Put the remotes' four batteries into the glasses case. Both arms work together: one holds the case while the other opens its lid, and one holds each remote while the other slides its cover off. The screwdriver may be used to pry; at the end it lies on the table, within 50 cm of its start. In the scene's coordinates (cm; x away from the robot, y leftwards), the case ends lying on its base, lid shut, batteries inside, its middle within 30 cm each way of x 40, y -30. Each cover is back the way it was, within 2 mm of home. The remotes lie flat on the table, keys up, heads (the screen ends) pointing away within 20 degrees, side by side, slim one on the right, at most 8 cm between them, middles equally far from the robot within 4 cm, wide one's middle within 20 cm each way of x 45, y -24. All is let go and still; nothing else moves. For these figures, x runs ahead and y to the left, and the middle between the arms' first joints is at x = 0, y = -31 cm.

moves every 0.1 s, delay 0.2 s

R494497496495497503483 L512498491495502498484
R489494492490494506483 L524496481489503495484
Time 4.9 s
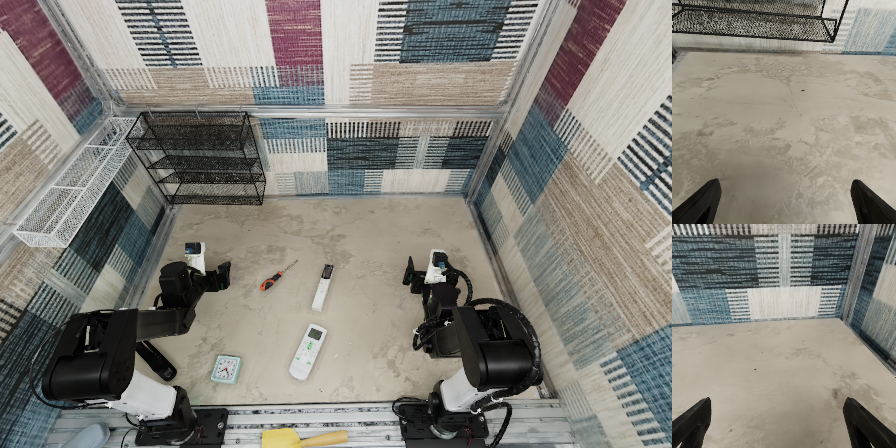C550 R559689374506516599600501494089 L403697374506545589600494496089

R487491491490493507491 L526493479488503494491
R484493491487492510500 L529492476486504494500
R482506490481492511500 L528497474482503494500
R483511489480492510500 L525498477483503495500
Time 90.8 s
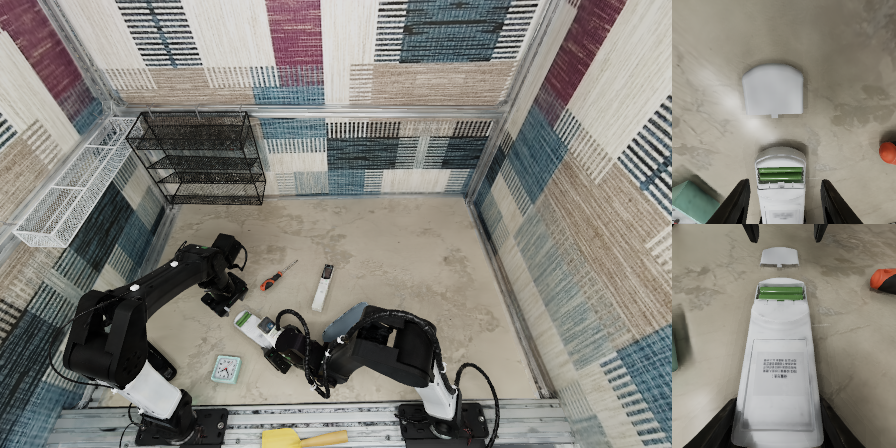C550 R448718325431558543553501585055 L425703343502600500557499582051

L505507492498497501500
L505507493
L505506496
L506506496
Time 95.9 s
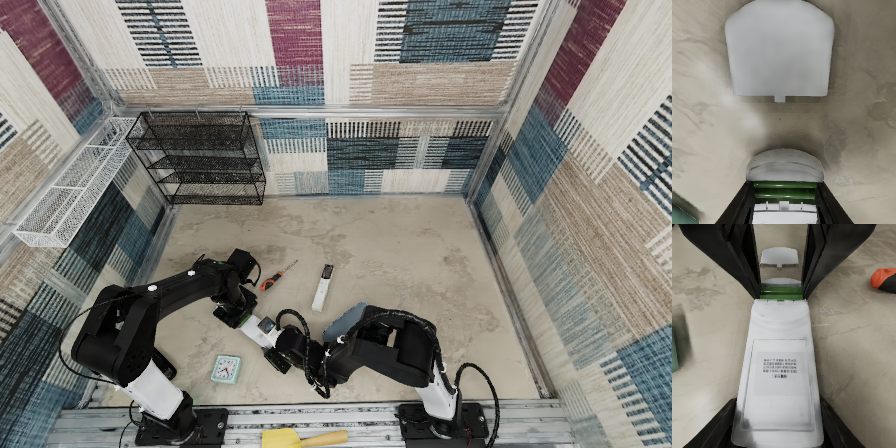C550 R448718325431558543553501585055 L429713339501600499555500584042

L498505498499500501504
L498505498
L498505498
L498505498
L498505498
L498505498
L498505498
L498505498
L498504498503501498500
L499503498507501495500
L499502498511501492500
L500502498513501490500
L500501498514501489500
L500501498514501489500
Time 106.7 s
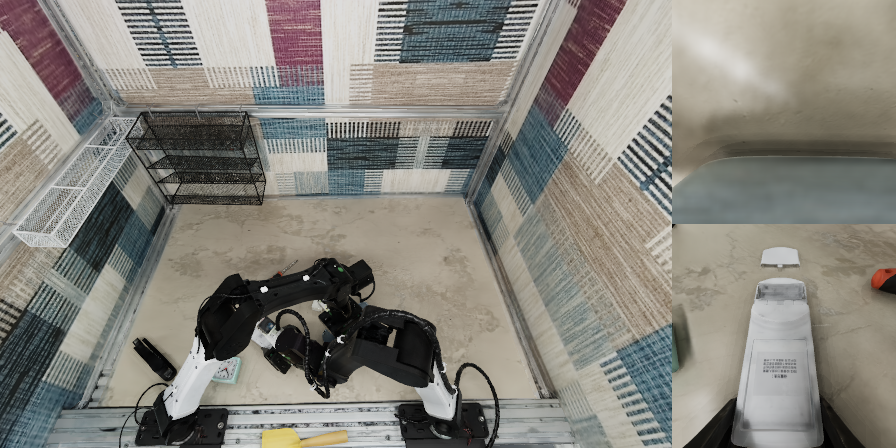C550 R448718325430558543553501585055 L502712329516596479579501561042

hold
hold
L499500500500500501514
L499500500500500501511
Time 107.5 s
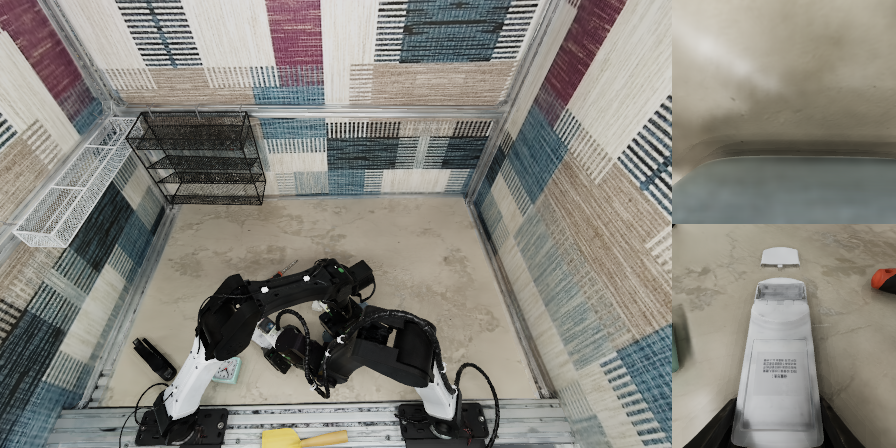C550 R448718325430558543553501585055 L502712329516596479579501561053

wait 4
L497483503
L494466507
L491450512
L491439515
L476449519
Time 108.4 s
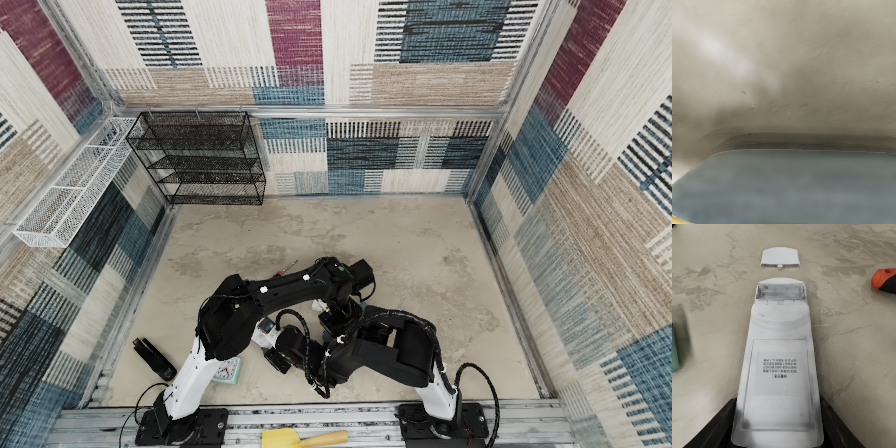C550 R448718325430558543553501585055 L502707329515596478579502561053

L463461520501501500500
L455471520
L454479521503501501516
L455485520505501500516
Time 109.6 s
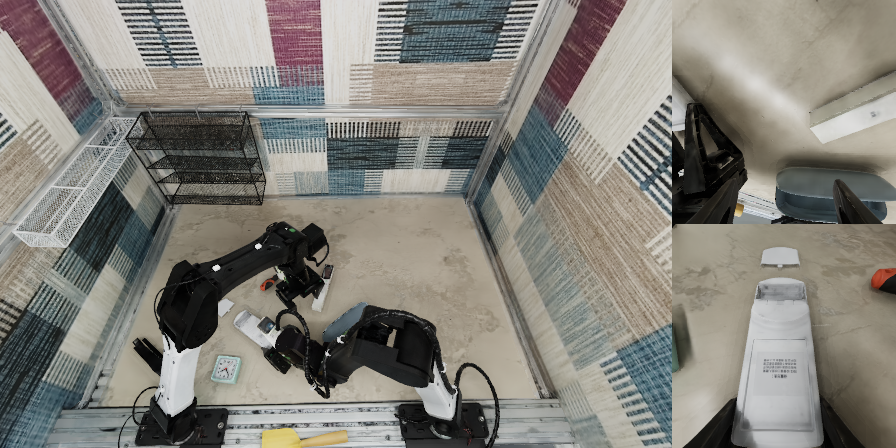C550 R448718325430558543553501585055 L471697346512597481575504566068

L461494521509499501500
L469492519508500501500
L466492518509499501500
L464493515509499501500
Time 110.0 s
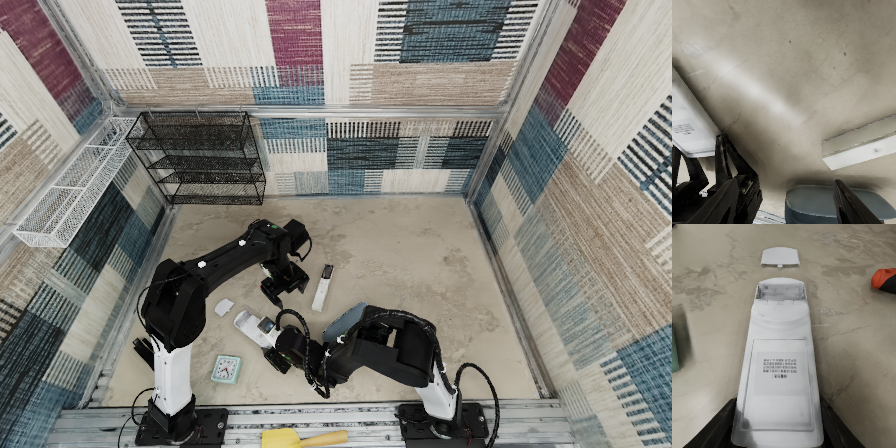C550 R448718325430558543553501585055 L460699350512598485572502569068

L456494514509499502500
L466492515508499502500
L465493514509499502500
L463495510508499503500
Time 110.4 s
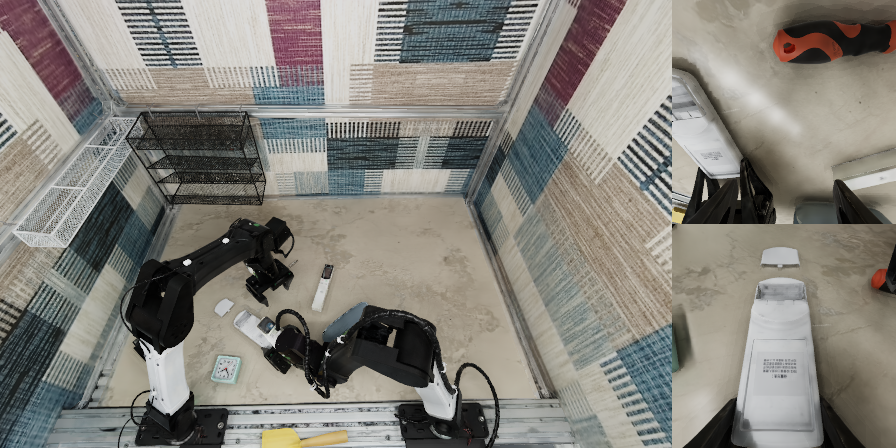C550 R448718325430558543553501585055 L450699352511599487570502572068

L455496506508498503500
L464493509508498503500
L464494507508497503500
L463495505508497504500
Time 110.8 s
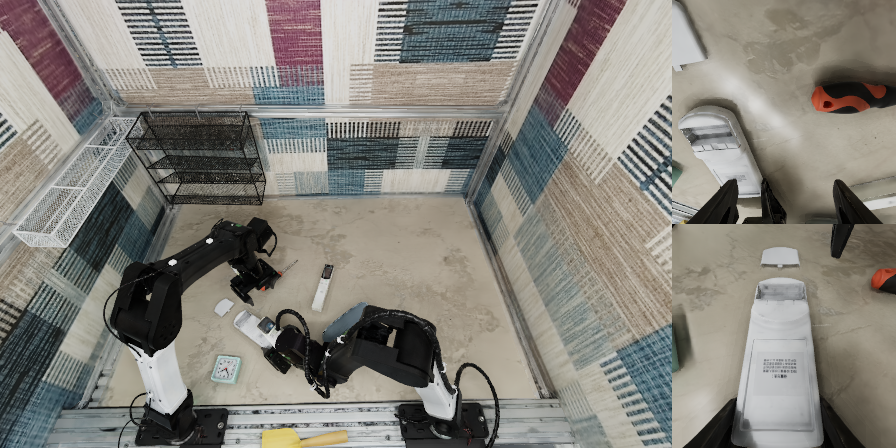C550 R448718325430558543553501585055 L438701352509599489566502575068

L455497500507496505500
L463494503507497504500
L463495504507497504500
L465496503507497504500
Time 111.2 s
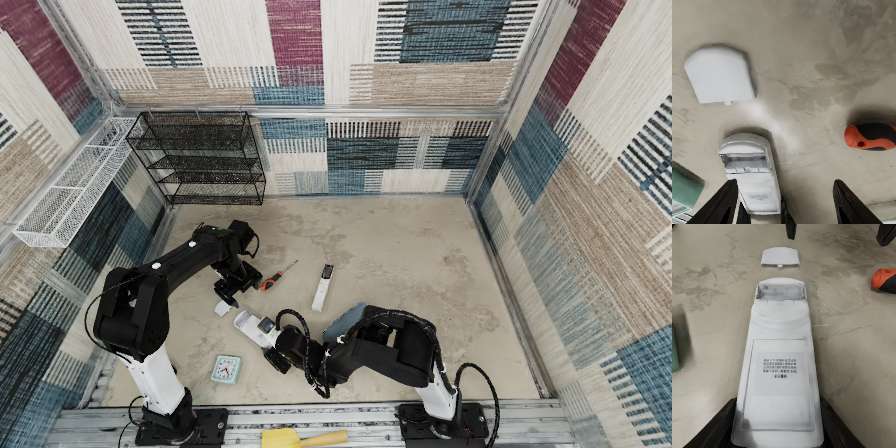C550 R448718325430558543553501585055 L427702351507599492562502579068

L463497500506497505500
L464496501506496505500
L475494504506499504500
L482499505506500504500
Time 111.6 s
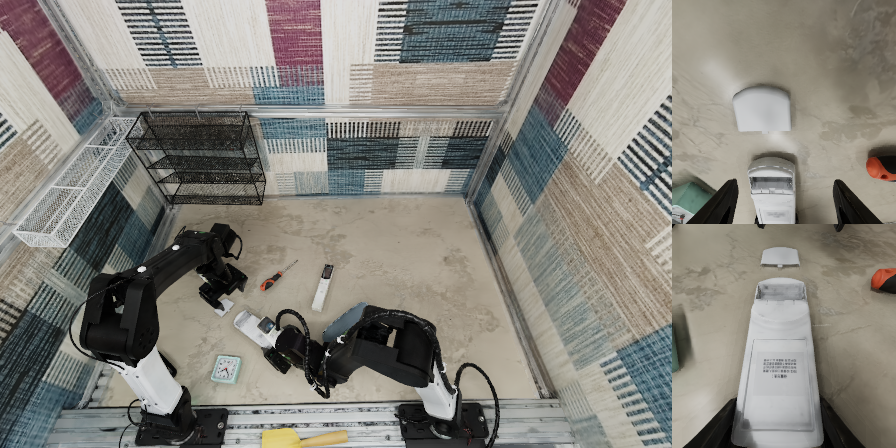C550 R448718325430558543553501585055 L418703350505600493557503582068

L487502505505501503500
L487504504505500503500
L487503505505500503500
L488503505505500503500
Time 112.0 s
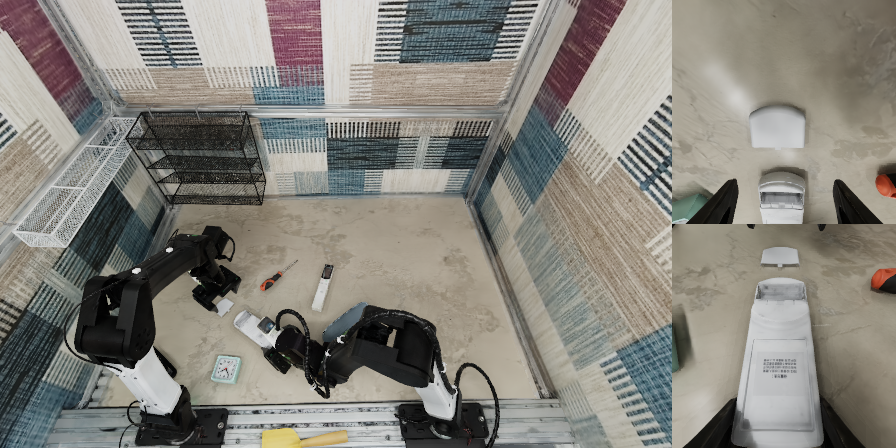C550 R448718325430558543553501585055 L415706349504600494556502583068

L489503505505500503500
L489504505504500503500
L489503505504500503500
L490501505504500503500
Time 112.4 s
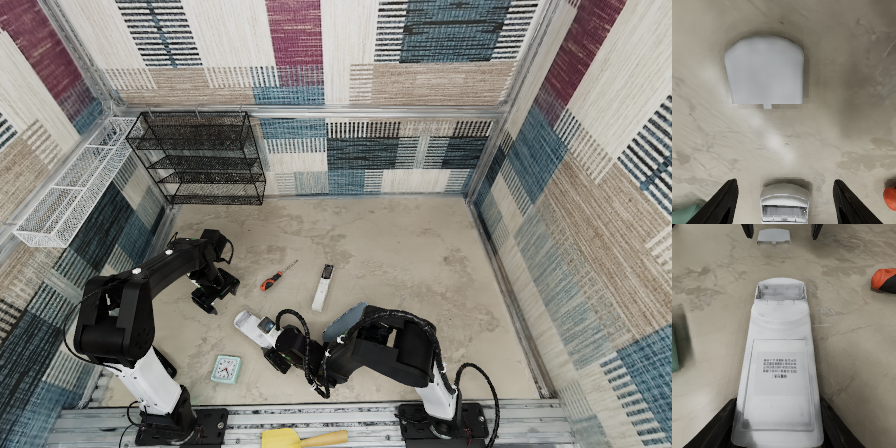C550 R448718325430558543553501585055 L414708349504600495555502583068

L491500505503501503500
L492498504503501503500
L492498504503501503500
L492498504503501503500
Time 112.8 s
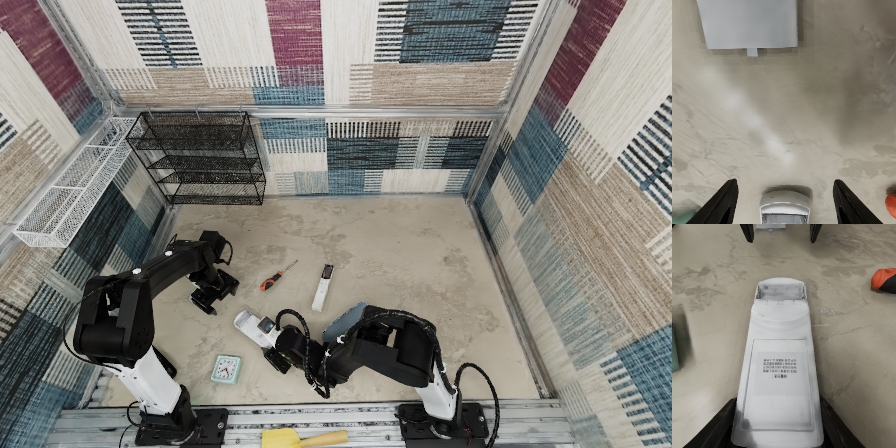C550 R448718325430558543553501585055 L414709349504600496555501583068

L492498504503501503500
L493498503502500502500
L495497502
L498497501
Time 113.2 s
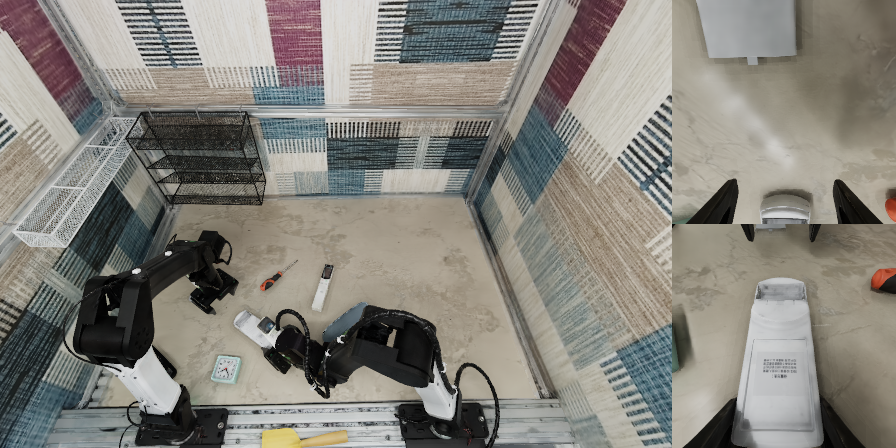C550 R448718325430558543553501585055 L412709350502600497556501583068

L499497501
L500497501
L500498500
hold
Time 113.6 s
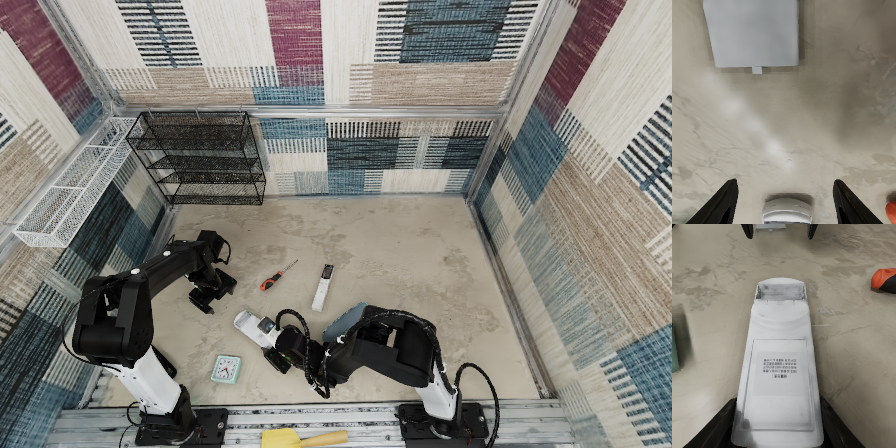C550 R448718325430558543553501585055 L411708350501600498556501583068

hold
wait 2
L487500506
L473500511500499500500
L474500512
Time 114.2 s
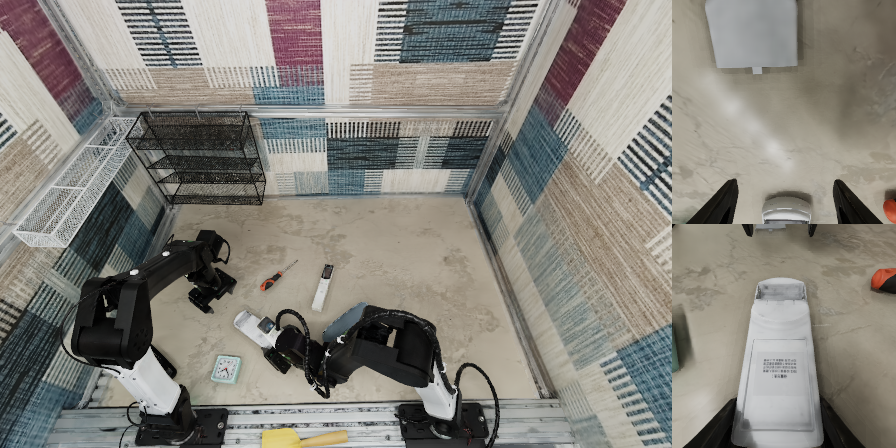C550 R448718325430558543553501585055 L409708351501600499555501584068

L473500515
L477502515499502500500
L477503514
L483503510
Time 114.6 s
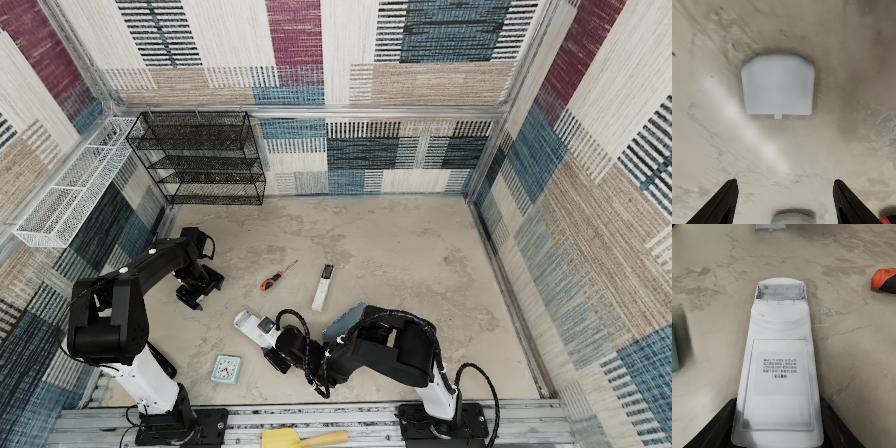C550 R448718325430558543553501585055 L401707354501600500553499585068

L487503508
L489502508498502499500
L488503509
L489503508
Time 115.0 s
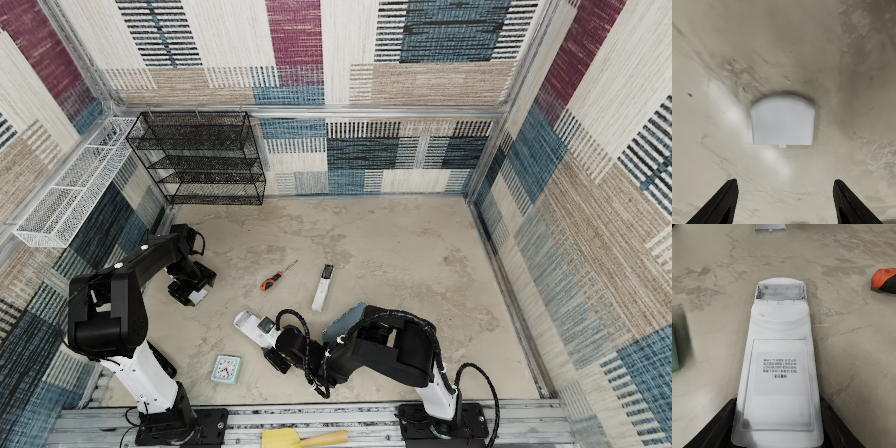C550 R448718325430558543553501585055 L394707356501600500553499585068

L492503507
L493503507
L493503507
L493503507
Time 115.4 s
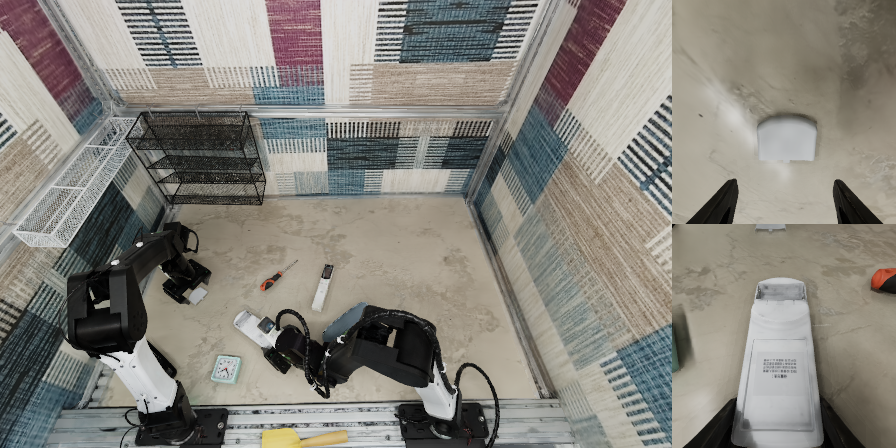C550 R448718325430558543553501585055 L391707358501600500553499585068

L495503506
L498503505
L500503504
L501504504
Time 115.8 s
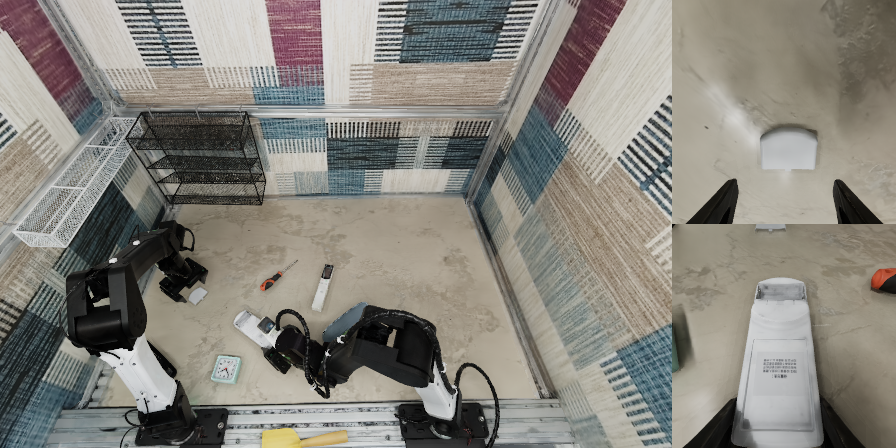C550 R448718325430558543553501585055 L389707359501600500553500585068

L501504504
L501504504
L501503503
L501501501
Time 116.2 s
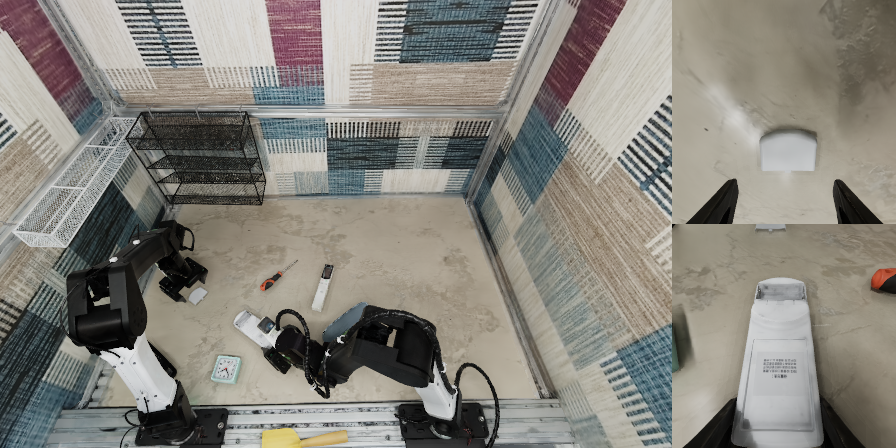C550 R448718325430558543553501585055 L389708359501600499554500584068

hold
hold
hold
hold
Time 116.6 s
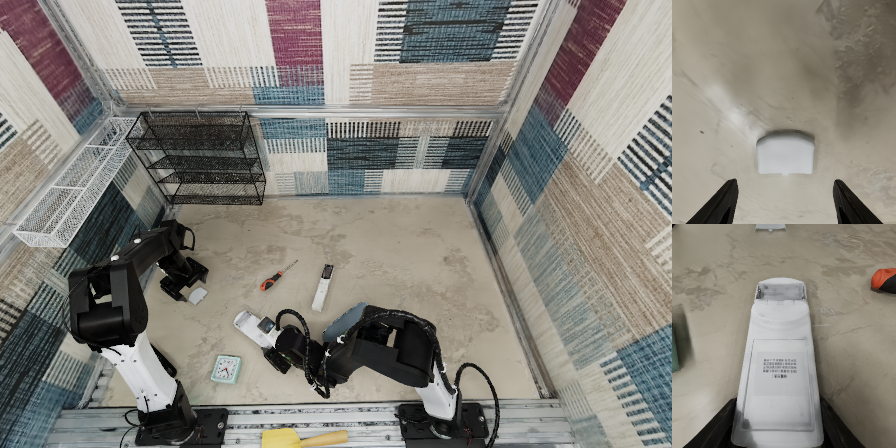C550 R448718325430558543553501585055 L389708359502600499554500584068

L499507501
L499512501500499500500
L499515502
L499514501500498501500
L500514499
L500514497
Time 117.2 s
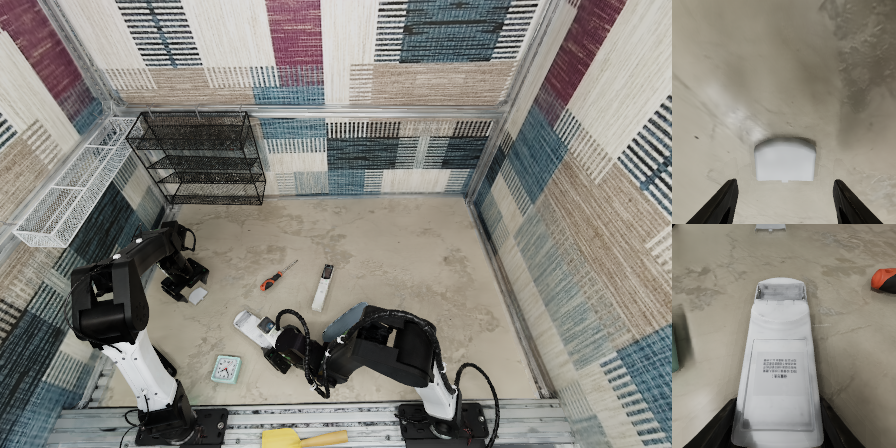C550 R448718325430558543553501585055 L389710360502600499554500584068

L500515496
L500515496
L500514496
L500511496
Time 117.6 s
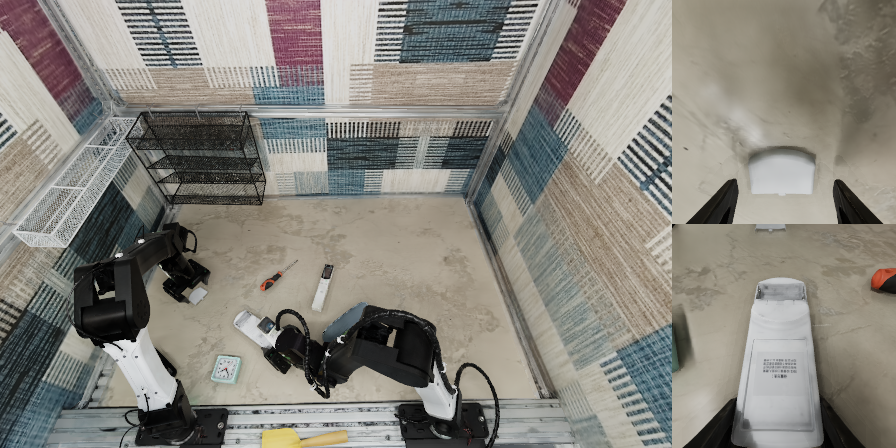C550 R448718325430558543553501585055 L389713360502600498554500584068

L500508496
L500506496
L500506495
L500505496
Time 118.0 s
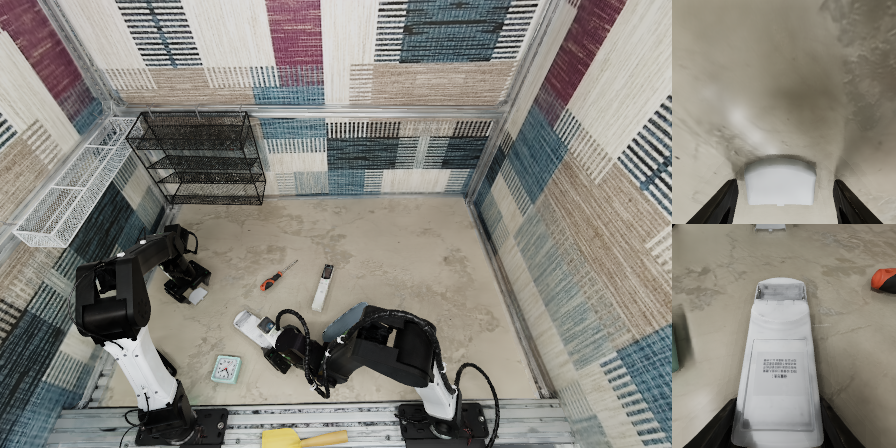C550 R448718325430558543553501585055 L389715361502600499553500585068

L500503498
hold
hold
hold
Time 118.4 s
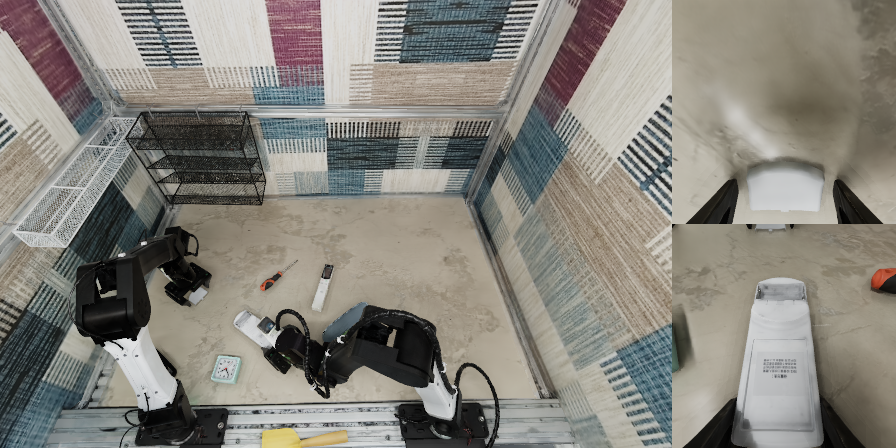C550 R448718325430558543553501585055 L389716360502600498552501585068

L500500499500500500476
L501500499500500500476
L501500499500500500487
hold
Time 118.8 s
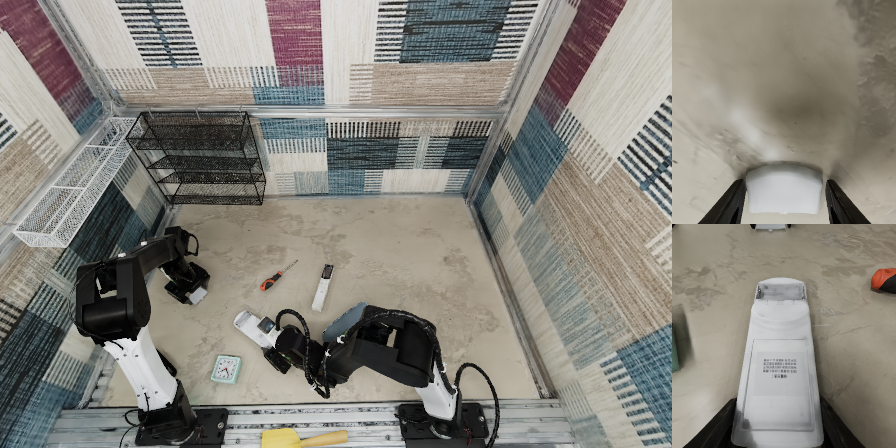C550 R448718325430558543553501585055 L389716360501600499552501585049

hold
hold
L500500499500500500506
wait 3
L500487499
L501473499
L510468495
L518464494
L527469492503500500500
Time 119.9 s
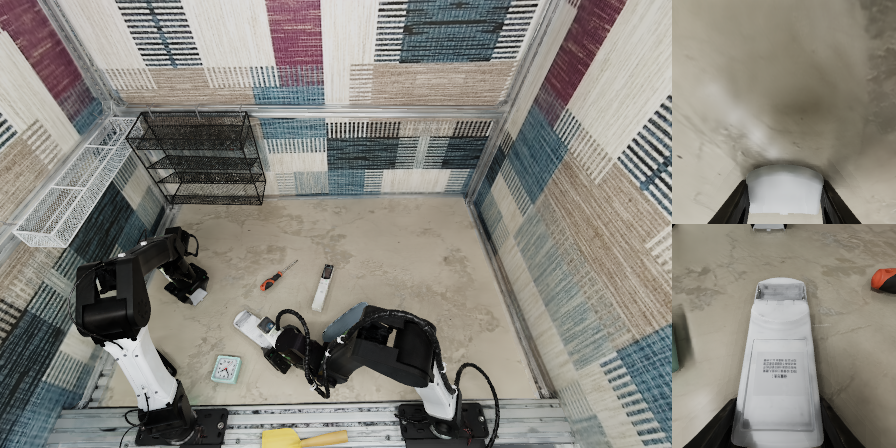C550 R448718325430558543553501585055 L389714358502600496551503586049

L534478488
L536488483
L535493481
L535492484
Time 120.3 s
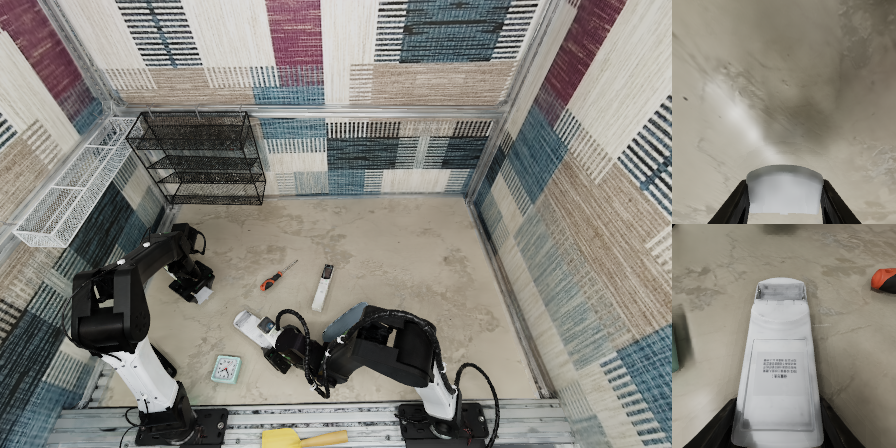C550 R448718325430558543553501585055 L399708354501600497553502585049

L534491486503499500500
L534491488504499500500
L532491490504500500500
L522492495504499500500
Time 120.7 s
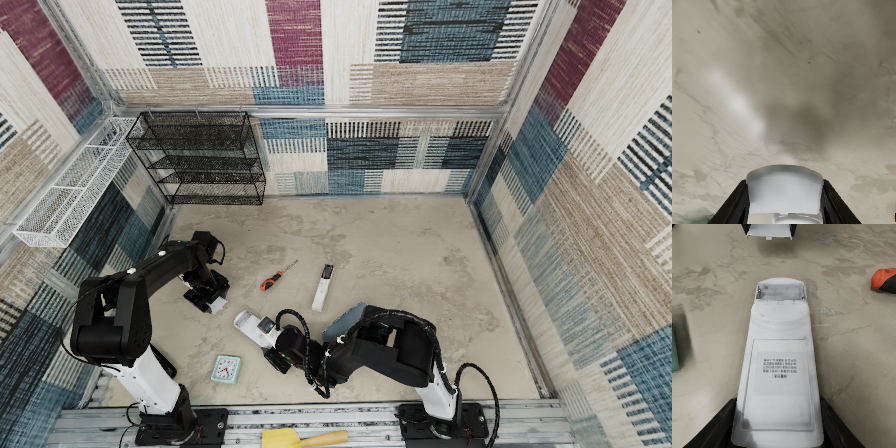C550 R448718325430558543553501585055 L412709347501600495555503584049

L518493497503499499500
L516494498503499499500
L515494497503499499500
L515494498503500499500
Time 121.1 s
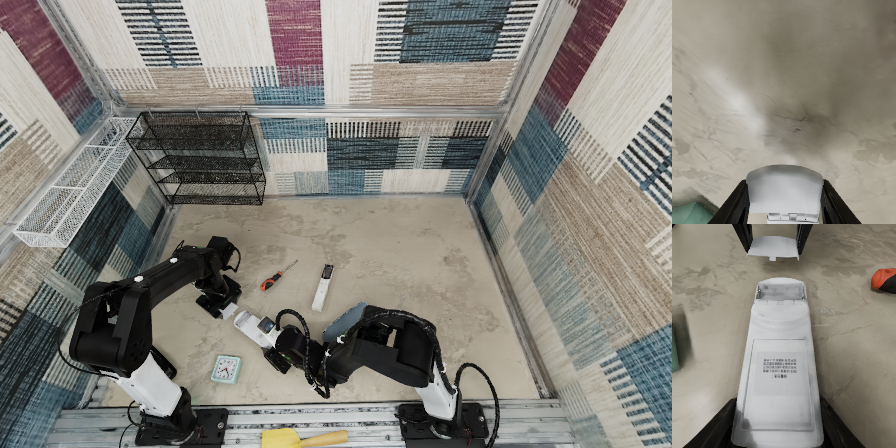C550 R448718325430558543553501585055 L418709344500600496555503583049

L511493500503500499500
L507496502503500499500
L504499503503500499500
L503501503503500499500
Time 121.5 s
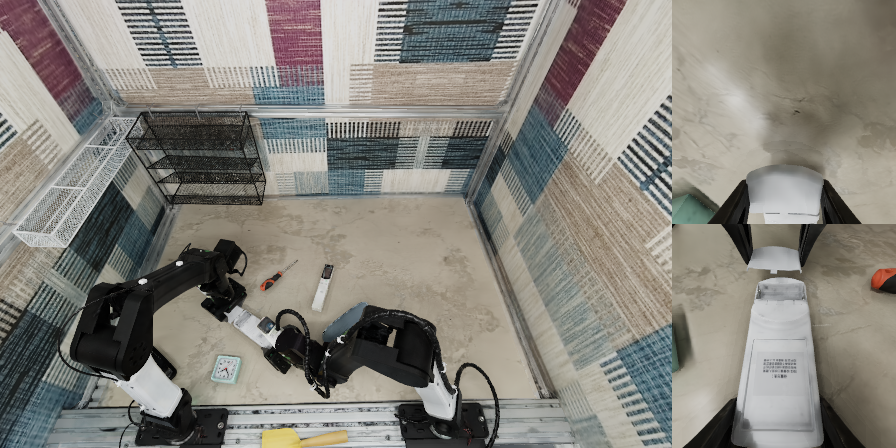C550 R448718325430558543553501585055 L422709342500600496555503583049

L503502504503500499500
L503502505503500499500
L503500505
L502498505
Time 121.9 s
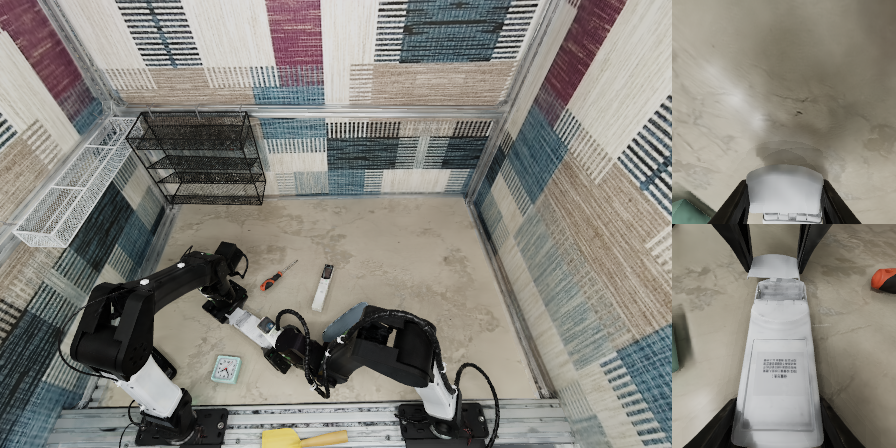C550 R448718325430558543553501585055 L422711342500600497555503583049

L502497504
L502497503
L502497502
L502497502
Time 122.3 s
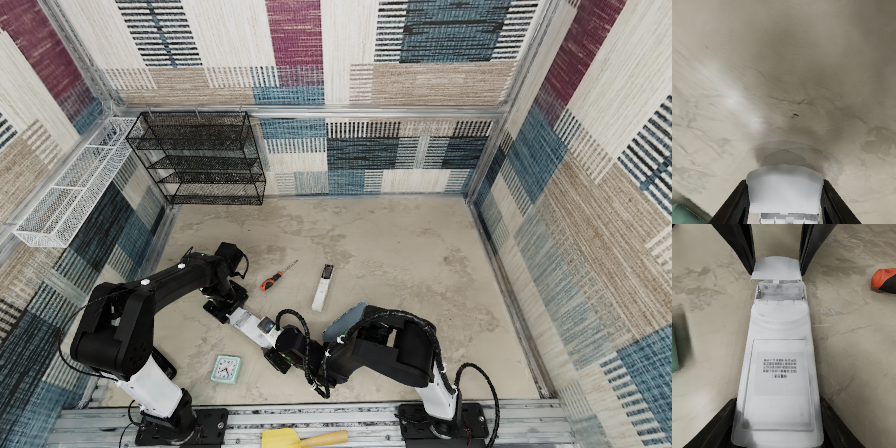C550 R448718325430558543553501585055 L422711343501600498555501583049

L502497502
L501497502
L501497502
L501497502
L501497502
L501498502
L501498502
L501498502
L501498502
L501498502
L501498502
L501498502
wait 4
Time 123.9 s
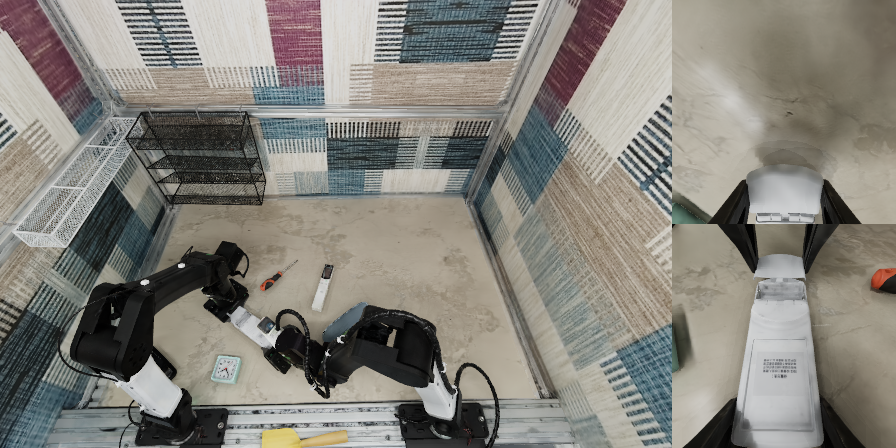C550 R448718325430558543553501585055 L422711343501600499555501583049

L500504498
L501509497
L504509495
L506508492
L507508490
L506507490
L506506490
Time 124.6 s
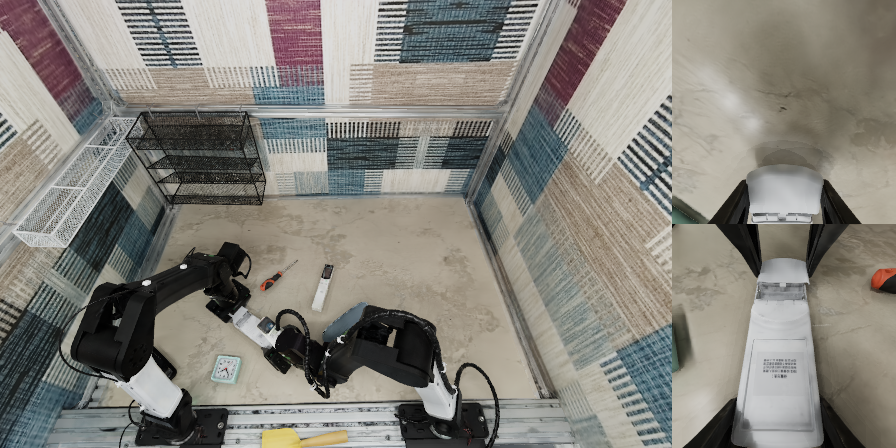C550 R448718325430558543553501585055 L425711343501600499557500583049

L505505490
L503505491
L501506492
L499506493
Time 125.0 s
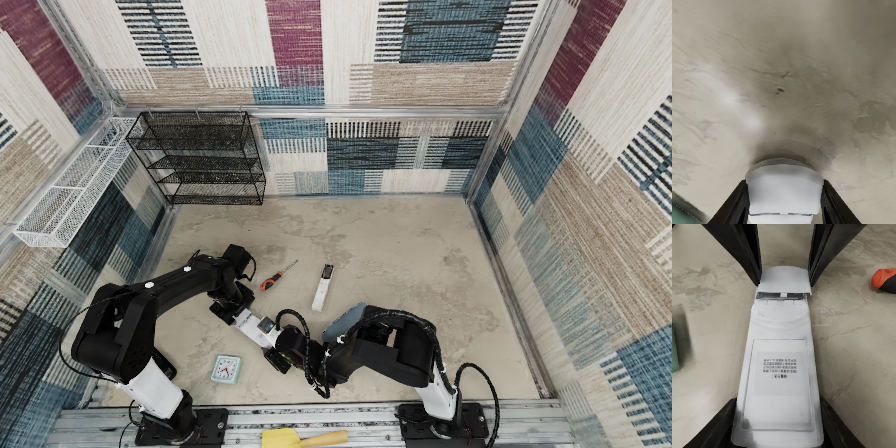C550 R448718325430558543553501585055 L427711342501600500557499582049

L498506493
L498506494
L498506494
L498505495
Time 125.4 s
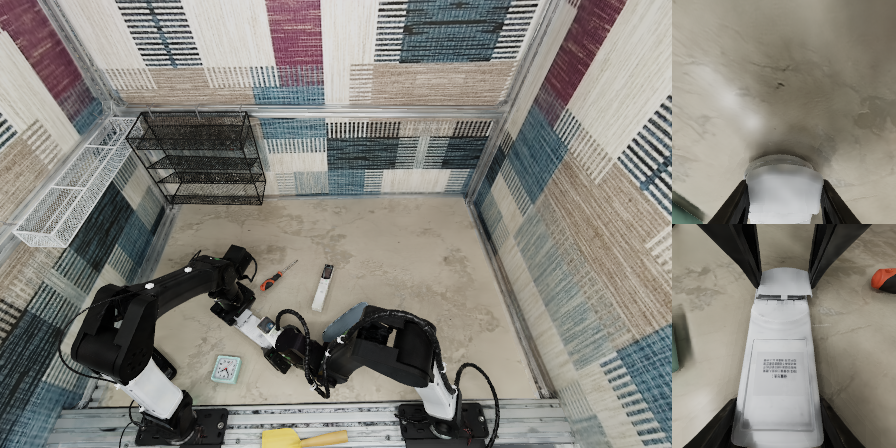C550 R448718325430558543553501585055 L427712341501600500556500583049

L499503498
L499501499
hold
hold
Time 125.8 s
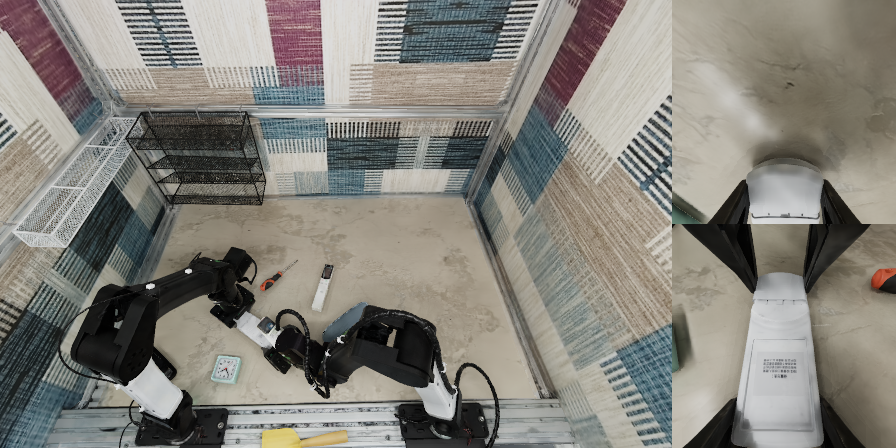C550 R448718325430558543553501585055 L427713340501600499555500583049

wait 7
L502501497
L504501496
L505501495
L506501494
L509501493
L511501492497501497500
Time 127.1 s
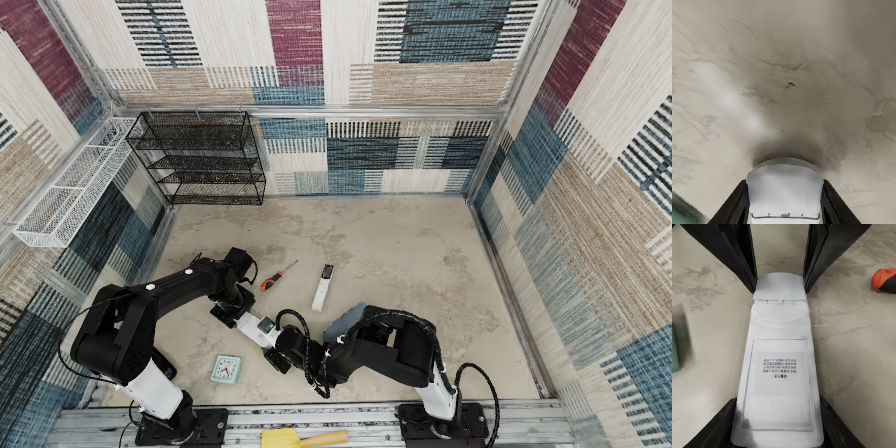C550 R448718325430558543553501585055 L427713340500600500555500584049

L513501490496501496500
L516501488495501494500
L517501488495501494500
L519501486494502492500
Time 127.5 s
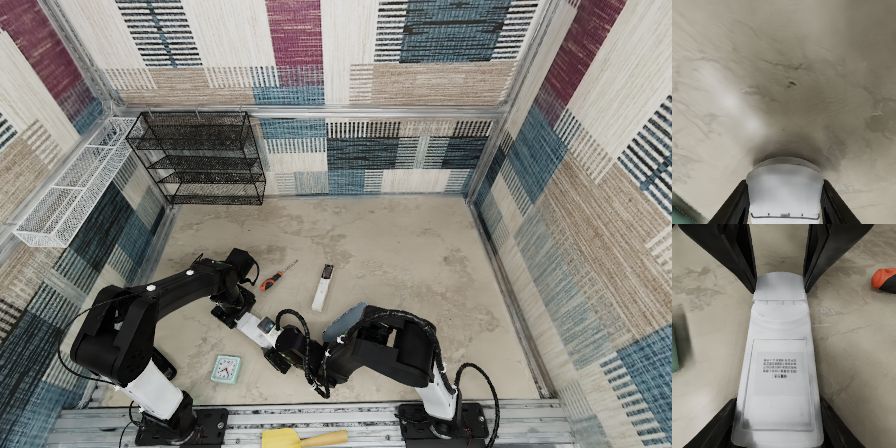C550 R448718325430558543553501585055 L427713340498600501554500584049

L521501485494502491500
L522501484494503491500
L522501485494503491500
L522501485494504491500
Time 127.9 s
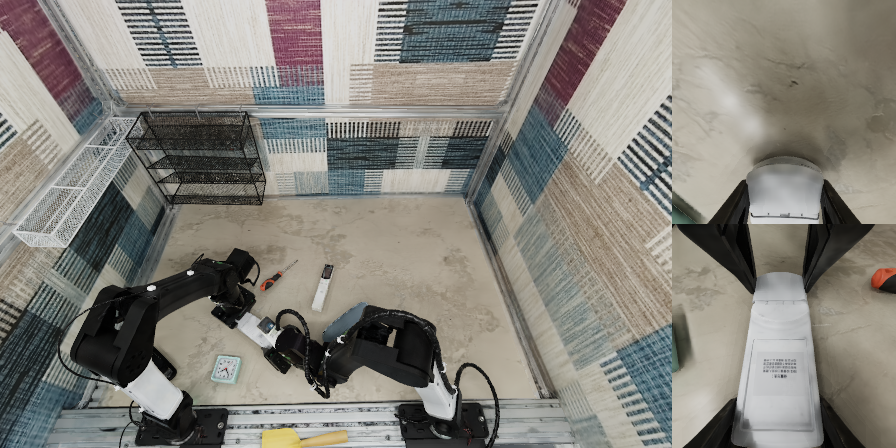C550 R448718325430558543553501585055 L427713340498600501552501585049

L521501485493504490500
L521501485493504490500
L521501485493504490500
L522501485493504490500
L521501485493504490500
L521501485493504490500
L516501488494504491500
L510501492495504493500
L505500496496504494500
L500500499496504495500
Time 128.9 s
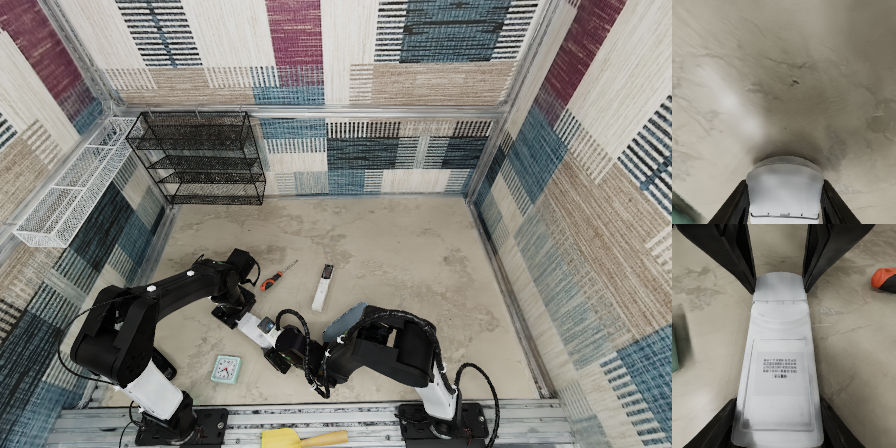C550 R448718325430558543553501585055 L427713340497600501552500585049

L501500499497503496500
L499500501497503497500
L496500503498502499500
L494499505
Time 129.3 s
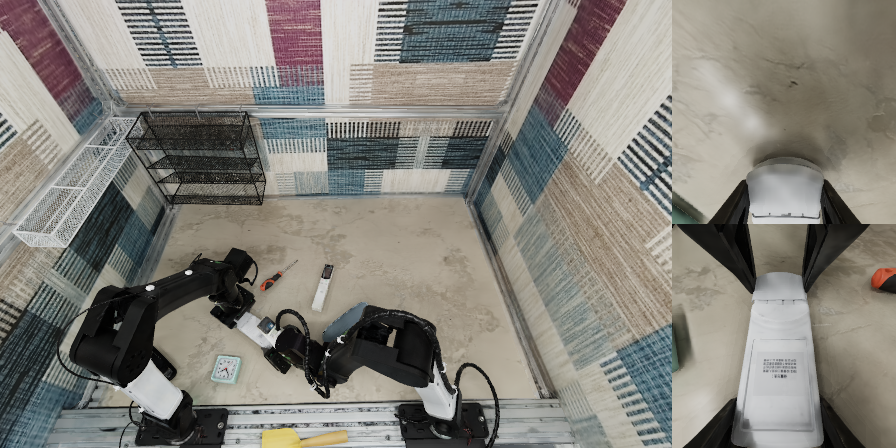C550 R448718325430558543553501585055 L427713340500600500554500584049

L494499506
L496499506
L498500505
L501500503
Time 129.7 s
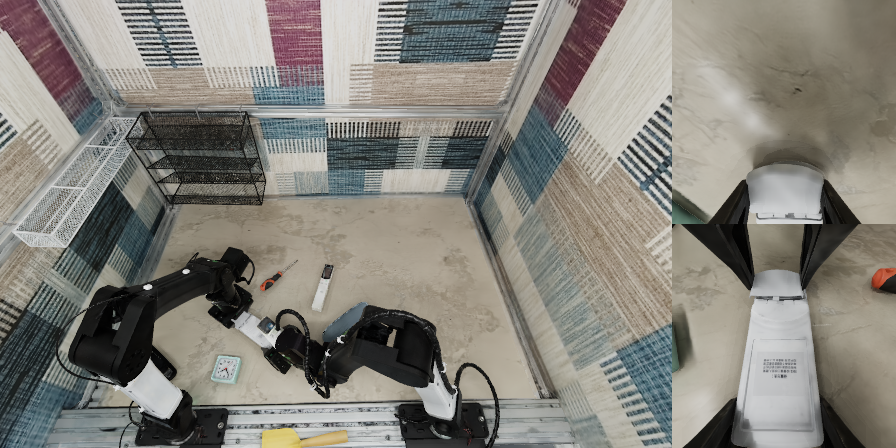C550 R448718325430558543553501585055 L425712340501600499554500584049

L504501502
L506501501
L507502499
L506502500
L504502501
L501502501
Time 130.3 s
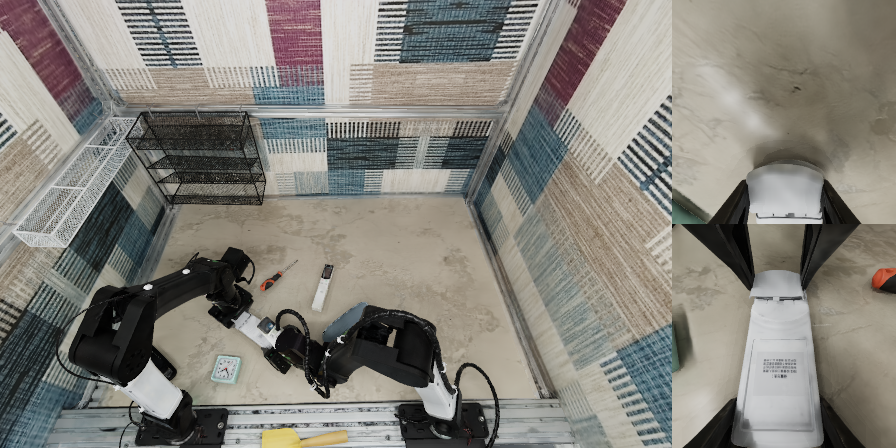C550 R448718325430558543553501585055 L426712340501600499555500583049

L501502501
L501502501
L501502501
L501501502
hold
L501501502
